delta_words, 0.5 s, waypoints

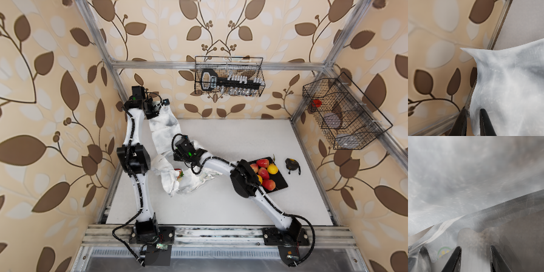R -159 854 539, -54 67 50, 83 51 21, 29. L -271 669 728, 20 70 68, 33 61 -72, 13. Camera 890, 0 78 62, 100 0 0

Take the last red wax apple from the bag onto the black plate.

R left 4 up 3 near 3 tipaway 4 ccw 4 tipright 4 close 29 L right 12 up 6 near 1 tipaway 1 cw 3 tipright 1 close 13
